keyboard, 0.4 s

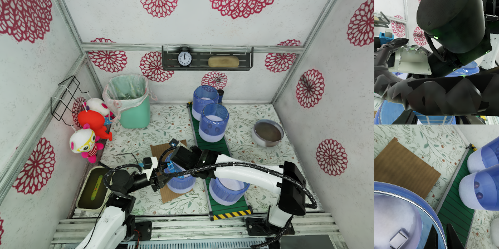R 30 702 392, -10 69 72, 65 -50 57, 10. L -46 652 292, 93 -6 36, 36 -8 -93, 44. Camera 888, 2 78 62, 100 -2 0

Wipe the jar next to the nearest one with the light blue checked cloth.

R> a1 s1 l1 x10 L> a33 r11 w46 i3 q5 j1 x44
